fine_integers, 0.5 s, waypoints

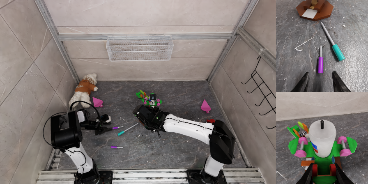R 340 -20 194, 85 -13 -51, -16 -99 0, 34. L 290 252 47, 18 -81 -56, -98 -22 0, 40. Camera -122 67 897, 64 -1 -77, -1 -100 0
34012,-2012,19380,26564,-2137,15181,3442,29024,25166,4692,18328,-14706,9739,4014

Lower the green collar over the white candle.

34007,-2411,19380,26816,-1180,15478,5218,28940,25205,4743,18394,-14711,9661,3928
